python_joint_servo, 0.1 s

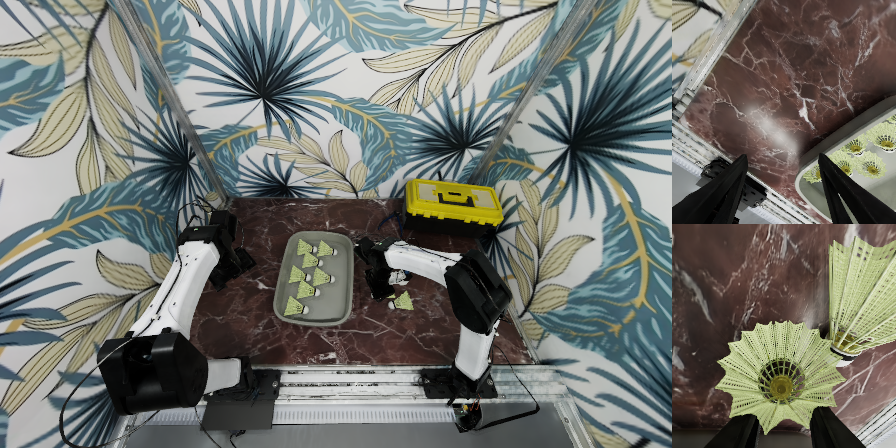R joints 37 113 76 -59 -2 111, 256 -100 25, -13 -4 -99, -95 -27 13, 42. L joints 5 81 70 -72 -6 -39, 261 344 159, 12 11 -99, 70 -72 0, 74. Camera -43 58 798, 62 -2 -78, -1 -100 2
right.servo_j([0.650, 1.976, 1.318, -1.028, -0.030, 1.939])
right.gripper.move(0.042)
left.servo_j([0.084, 1.412, 1.230, -1.252, -0.096, -0.681])
left.gripper.move(0.074)

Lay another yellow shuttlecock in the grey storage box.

right.servo_j([0.655, 2.006, 1.312, -0.992, -0.029, 1.938])
right.gripper.move(0.012)
